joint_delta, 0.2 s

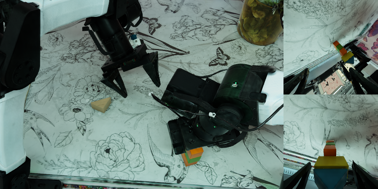R joints 66 76 55 -61 10 48, 121 -98 113, 20 6 -98, 30 -95 0, 92. L joints -31 116 93 -79 40 -21, 238 35 130, -46 -49 -75, 4 -85 53, 93. Camera -158 12 701, 55 3 -83, 6 -100 1

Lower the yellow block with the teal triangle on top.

R499510501500499500501 L500500500500500500501
